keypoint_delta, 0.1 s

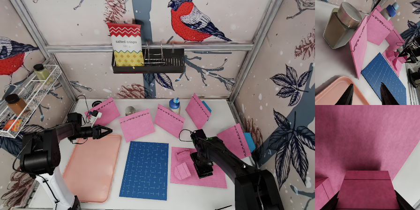R 191 815 306, 1 100 1, 24 0 -97, 70. L -282 763 502, 91 32 28, 42 -67 -62, 43. Camera 875, -1 74 67, 100 2 0

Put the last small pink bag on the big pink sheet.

R501518503498499497491500504 L500500500498503503502497497
